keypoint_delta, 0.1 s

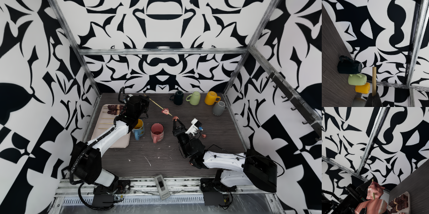R 89 627 407, -32 -18 93, 38 87 30, 17. L -76 630 572, 31 25 92, 17 -96 21, 3. Camera 909, 1 78 62, 100 -1 0

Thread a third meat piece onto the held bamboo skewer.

R500500500502503501498496498 L510499495506505496508496499
